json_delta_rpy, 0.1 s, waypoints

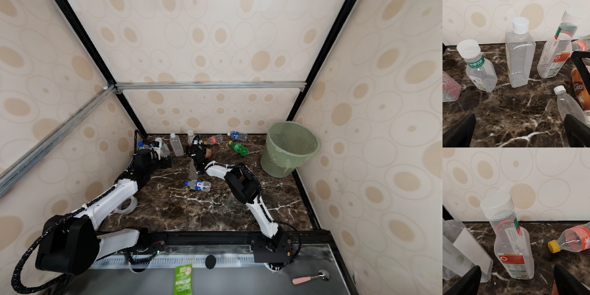R 509 103 151, 93 26 -24, 22 -95 -20, 80. L 396 264 178, 86 -9 -50, -11 -99 0, 94. Camera -59 -59 799, 64 -1 -77, -1 -100 1

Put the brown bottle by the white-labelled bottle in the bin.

{"right": {"position": {"x": -12.1, "y": -12.2, "z": 4.9}, "rotation": {"roll": 0.8, "pitch": 9.3, "yaw": -3.9}, "grip": 0.85}, "left": {"position": {"x": 0.2, "y": -0.4, "z": -0.3}, "rotation": {"roll": -0.5, "pitch": -0.2, "yaw": -0.5}, "grip": 1.00}}
